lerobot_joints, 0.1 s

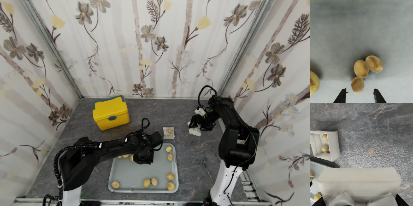R joints -10 118 101 -76 -25 -11, 391 -296 116, 2 43 -90, 0 -90 -43, 72. L joints -53 115 81 -55 2 -51, 220 3 32, 0 -2 -100, -7 -100 2, 34. Camera -44 -50 803, 68 0 -73, 1 -100 1
{"right_j1.pos": -9.8, "right_j2.pos": 118.1, "right_j3.pos": 100.8, "right_j4.pos": -75.9, "right_j5.pos": -24.9, "right_j6.pos": -10.5, "right_grip.pos": 76, "left_j1.pos": -53.2, "left_j2.pos": 115.1, "left_j3.pos": 81.0, "left_j4.pos": -55.0, "left_j5.pos": 2.0, "left_j6.pos": -51.0, "left_grip.pos": 36}

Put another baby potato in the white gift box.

{"right_j1.pos": -9.8, "right_j2.pos": 118.1, "right_j3.pos": 100.8, "right_j4.pos": -75.9, "right_j5.pos": -24.9, "right_j6.pos": -10.5, "right_grip.pos": 73, "left_j1.pos": -52.8, "left_j2.pos": 117.5, "left_j3.pos": 81.1, "left_j4.pos": -54.3, "left_j5.pos": 1.5, "left_j6.pos": -50.6, "left_grip.pos": 28}
